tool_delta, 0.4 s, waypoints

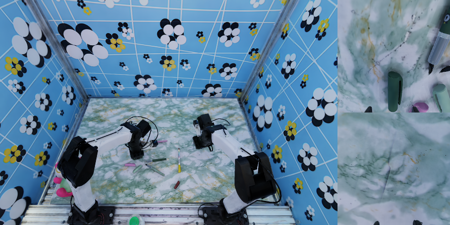R 173 817 432, -8 96 28, 96 -1 29, 32. L -171 850 383, -5 100 1, 33 2 -95, 41. Camera 895, 0 78 62, 100 0 0

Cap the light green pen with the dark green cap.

R500500500500500500501 L505505537497505503501
